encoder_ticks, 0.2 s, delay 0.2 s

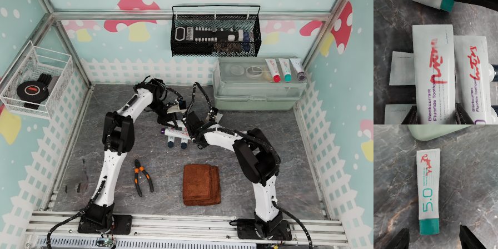R joints 39 116 76 -27 38 54, 411 -107 62, 62 -28 -73, -39 -92 2, 56. L joints -17 148 132 -72 38 70, 454 59 54, -13 -58 -80, -99 0 17, 33. Camera -167 -17 970, 56 2 -83, 3 -100 0
2489,3370,2916,1740,2478,2667,56,1850,3727,3550,1229,2479,2843,33

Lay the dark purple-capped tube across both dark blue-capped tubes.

2489,3370,2916,1740,2478,2667,56,1851,3743,3511,1288,2479,2841,20
